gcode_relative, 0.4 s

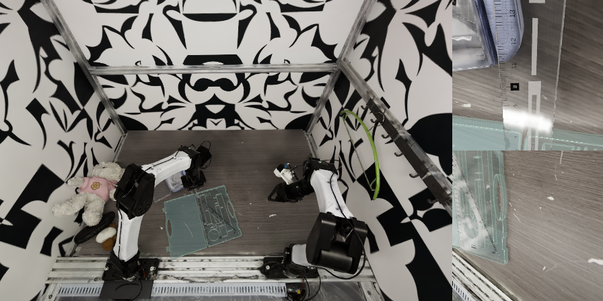R 224 -256 154, 6 60 -79, 23 -78 -58, 42. L 322 87 45, -7 4 -100, 38 -92 -7, 25. Camera -117 -59 889, 62 0 -78, -1 -100 0

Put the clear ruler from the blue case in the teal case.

T1 G91 G1 X0.0 Y0.0 Z0.0 A0.0 B0.0 C0.0 S40.3
T2 G91 G1 X-32.8 Y-45.1 Z-1.4 A0.0 B-0.1 C-2.0 S20.3
